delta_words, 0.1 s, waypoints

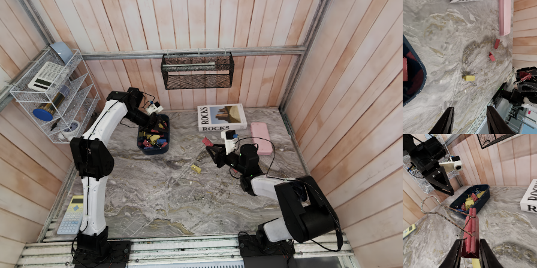R 27 675 482, -76 12 64, 62 40 67, 21. L -182 671 572, 72 69 -4, 68 -71 -20, 37. Camera 857, -1 77 64, 100 2 0

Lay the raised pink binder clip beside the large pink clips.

R right 20 down 42 near 30 tipnear 9 ccw 3 close 16 L left 27 down 26 away 18 tipaway 6 cw 2 tipleft 9 close 1
